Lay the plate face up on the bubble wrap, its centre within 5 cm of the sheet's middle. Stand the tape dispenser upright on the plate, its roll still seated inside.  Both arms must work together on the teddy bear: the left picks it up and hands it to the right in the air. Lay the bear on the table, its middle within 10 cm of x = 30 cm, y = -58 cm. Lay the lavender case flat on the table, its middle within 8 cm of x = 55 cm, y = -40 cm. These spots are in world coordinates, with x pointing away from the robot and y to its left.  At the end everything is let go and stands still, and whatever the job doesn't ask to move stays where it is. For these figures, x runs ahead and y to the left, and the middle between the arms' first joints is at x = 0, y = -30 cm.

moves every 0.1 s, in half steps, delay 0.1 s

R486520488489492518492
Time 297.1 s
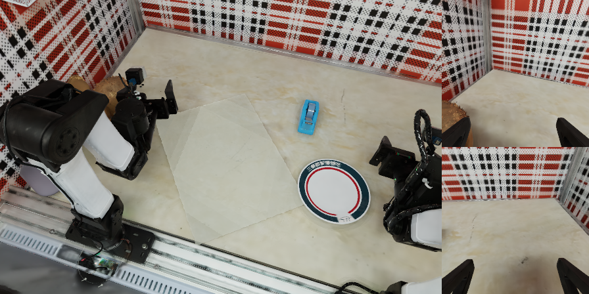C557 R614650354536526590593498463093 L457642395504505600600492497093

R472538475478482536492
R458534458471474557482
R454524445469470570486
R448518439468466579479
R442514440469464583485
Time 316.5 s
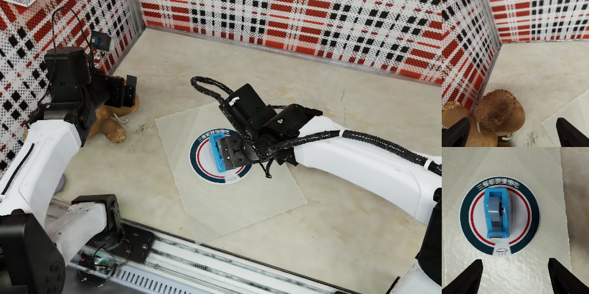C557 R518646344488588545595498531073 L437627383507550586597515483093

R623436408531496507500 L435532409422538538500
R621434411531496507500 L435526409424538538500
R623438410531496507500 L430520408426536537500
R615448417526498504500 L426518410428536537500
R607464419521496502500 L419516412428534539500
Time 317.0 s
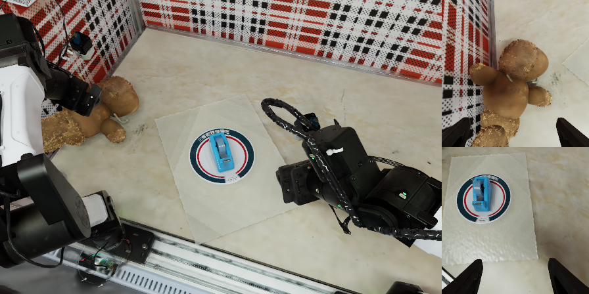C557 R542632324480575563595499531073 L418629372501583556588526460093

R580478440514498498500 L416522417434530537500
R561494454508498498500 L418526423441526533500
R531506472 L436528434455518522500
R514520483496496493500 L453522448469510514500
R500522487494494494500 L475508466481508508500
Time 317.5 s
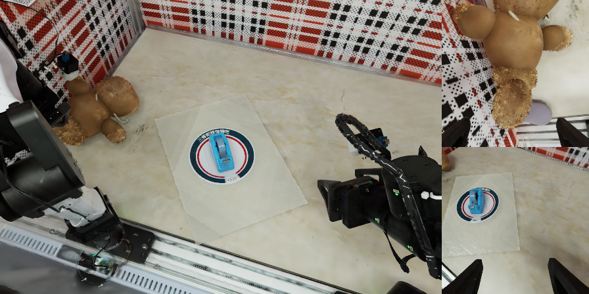C557 R557623316479564573596499529073 L402634361489596526577525441093

R498520488494494495500 L489500478489506503500
R499518490495496497500 L500498485492504500500
R500518492495496497500 L502498487493502498500
R500514492 L503498489495500497500
R498506494 L503498489
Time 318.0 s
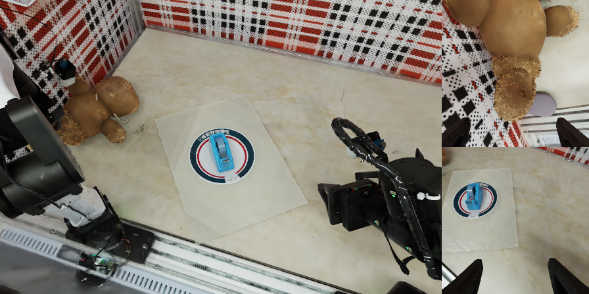C557 R557626315480566572595497530073 L399634359486596523574526438093

R497500497 L501496491
L500496494
L501496498
hold
hold
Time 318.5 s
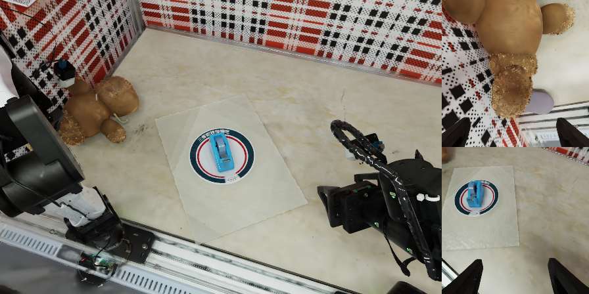C557 R557626315479567571595497531073 L400634358487597521574524437093

hold
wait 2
L487520512496500501500
L473542523492500502500
L468568531487500500500
L468582533489500497500
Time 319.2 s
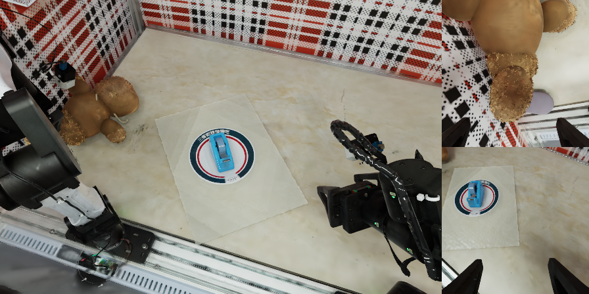C557 R557626315479567571595498531073 L398637359488598517575520437093

L478588525491502497500
L486590517493502496500
L494576508494502495500
L497564503497502497500
L499542502
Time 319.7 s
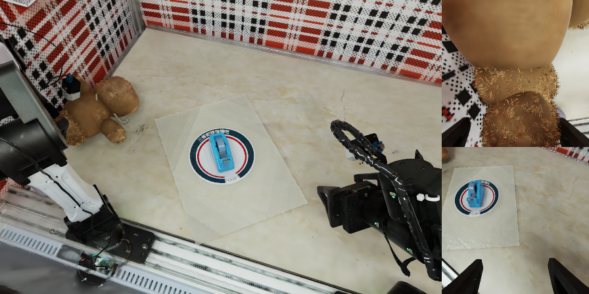C557 R557626315479567571595498531073 L395652362492599510575513436093

L500526500
L500516500
L503514497
L505514494498500499460
L505512494497500497460
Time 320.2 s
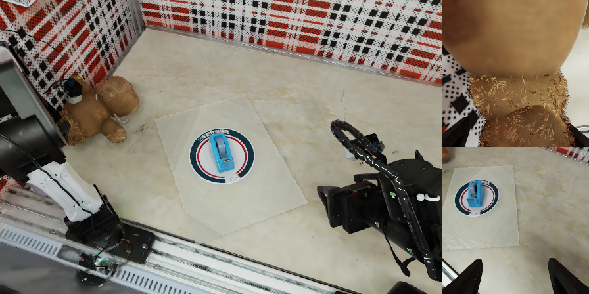C557 R557626315479567571595498531073 L394655363491599510575513435074

L503508497499500498460
L503506497499500498460
L504506499499500498460
L504504499498500499460
L504504499
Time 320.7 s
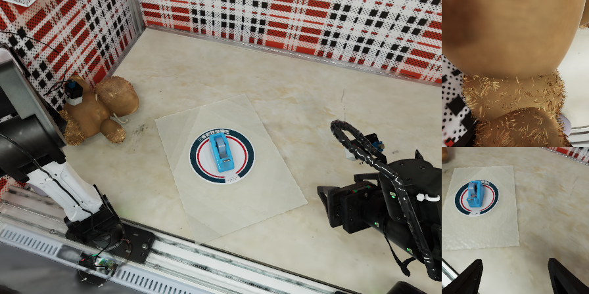C557 R557626315479567571595498531073 L394656363491599510575513435059

L504504499
L504504499
L504504499
L501504498
L501504498
L501504498
hold
L518480482494498495490
L536456466492498494490
L562420456492498494490
L587388448494500494490
L610372469503504497490
L622370488511506501490
L640392499513508500490
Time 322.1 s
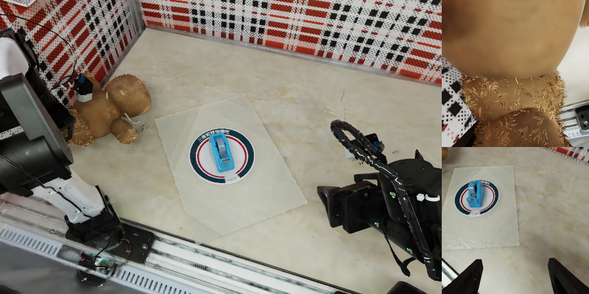C557 R557626315479567571595498531073 L407645357495600504573507432059

L649412501510508499490
L650424498511506497490
L647426495513504496490
L647430489517502495490
L648432484519500494490
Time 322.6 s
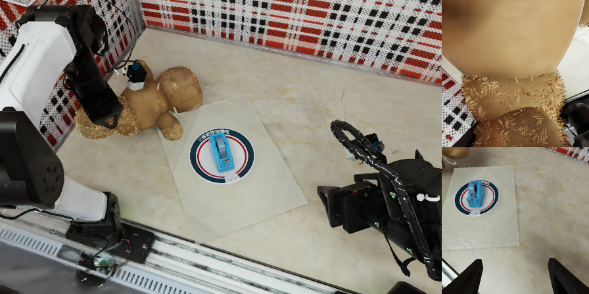C557 R557626315479567571595498531073 L439634358496600505559506420059

L649442475519500494490
L648448470519498492490
L646458466518498490490
L646466464515498489490
L647466461515498487490
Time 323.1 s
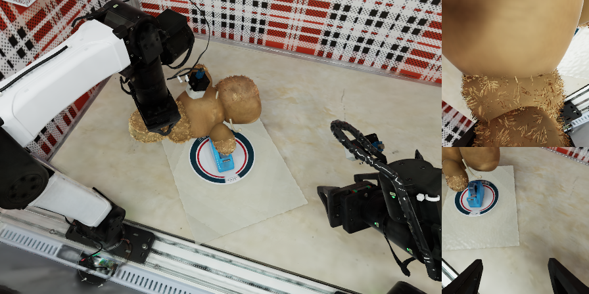C557 R557626315479567571595498531073 L474630348498600508545509411059

L652464464517500487490
L652464464516502485490
L654464464516504483490
L641464470514504483490
L630462475514504483490
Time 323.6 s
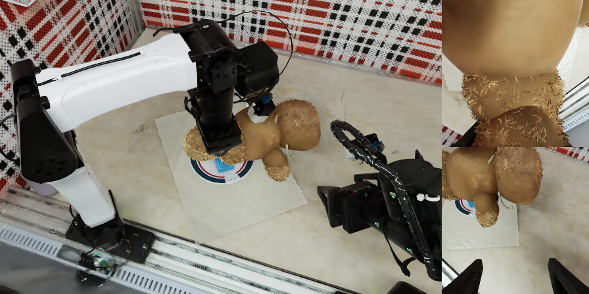C557 R557626315479567571595498531073 L501630338498600510534510407059

L600462486514502483490
L573462492512500484490
L538462501512498486490
L521460508512496486490
L512460511510496486490
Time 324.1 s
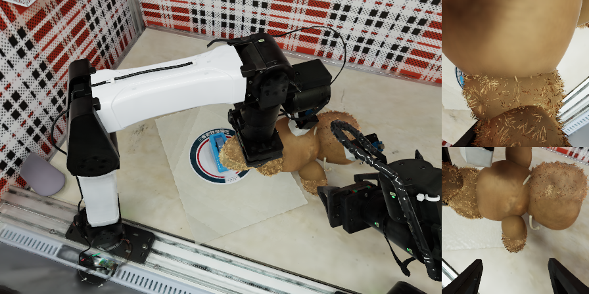C557 R557626315479567571595498531073 L517630333501599511530510405059

L512460513510496486490
L512460513510496486490
L512462513510496486490
L512468511509496487490
L506478506506498492490
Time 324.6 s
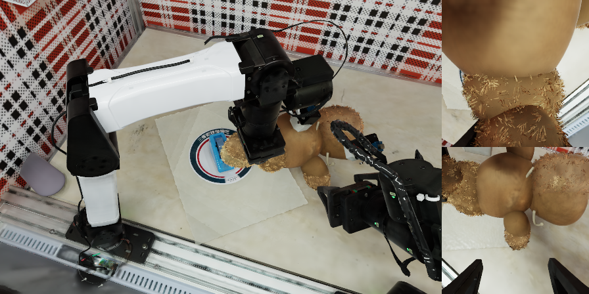C557 R557626315479567571595498531073 L518628334503599513531512406059

L501484502505500494490
L500486500
L498490499
L498490499
L498492499
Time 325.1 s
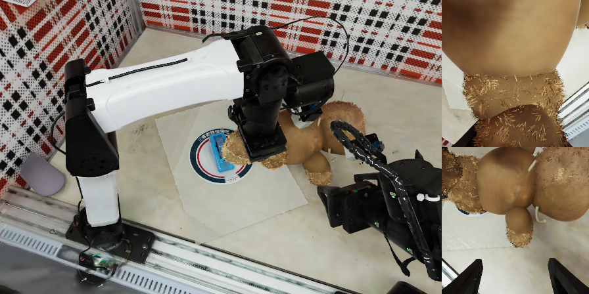C557 R557626315479567571595498531073 L519627334505599515532513406058

L500496500
hold
hold
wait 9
R493504519511492509500
R488508537522484518500
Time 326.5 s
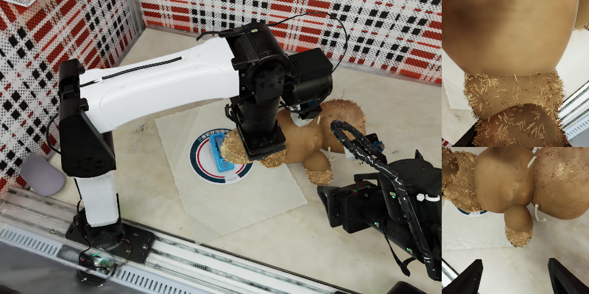C557 R557626315478567571595498531074 L518625334506599516532513406058

R485526555520486517500
R475530562517486514500
R460524562513486509500
R460532560508488506500
R468530547503492503500
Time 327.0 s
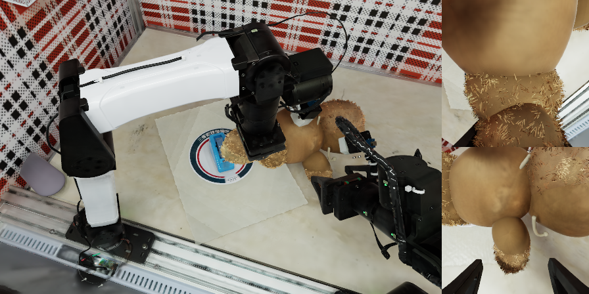C557 R556634325474561575595501532074 L518625334506599516532513406058

R478526536501494502500
R484514522503494503500
R488502510503494503500
R492500502503496503460
R494502500501496502460
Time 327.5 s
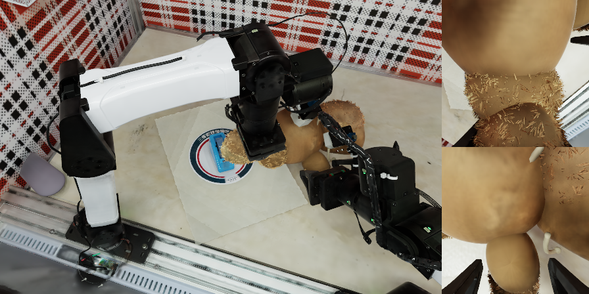C557 R553639330473562574594501533065 L519625334506599516532513406058

R496504499501496502460
R493504498501496502460
R496504499500496500460
R496502499500496500460
R498502499
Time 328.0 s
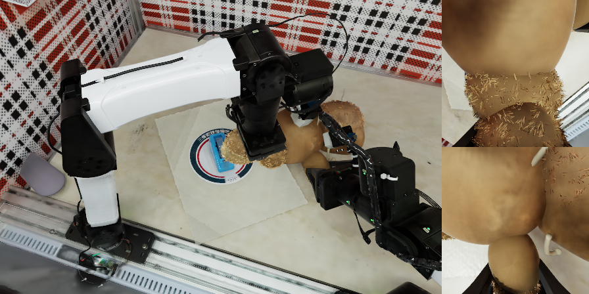C557 R553639331473561574594501534043 L519626334506599516532513406058

R498502499
R498502499
R497502497
hold
hold
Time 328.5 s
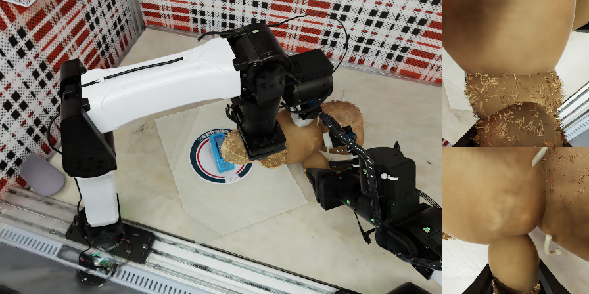C557 R553639331472561574594502534043 L519626334506599516532513406058

hold
L499500498500500500536
L499500498500500500536
L499500498500500500529
R501490504 L495500497
R500484508503504503490 L493500496
